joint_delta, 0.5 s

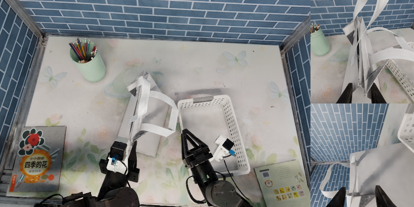R joints 52 65 14 48 24 90, 267 -90 204, 90 44 -4, -3 -3 -100, 45. L joints -69 65 41 -13 -52 -31, 230 73 220, 91 -18 -36, -19 -98 1, 28. Camera 147 -1 796, 34 1 -94, 6 -100 1

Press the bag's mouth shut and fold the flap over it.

R504489502509511502501 L500500500500500500498
